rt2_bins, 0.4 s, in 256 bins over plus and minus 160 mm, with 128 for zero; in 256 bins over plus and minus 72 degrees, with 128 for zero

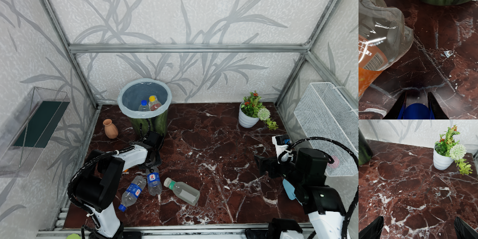R 247 -283 237, 82 18 -54, 21 -98 0, 90. L 333 196 23, 32 7 -94, 24 -97 1, 28. Camera -109 60 886, 64 -1 -77, -1 -100 0

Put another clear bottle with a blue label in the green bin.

0 128 128 128 128 128 128 0 125 125 158 126 124 129 255
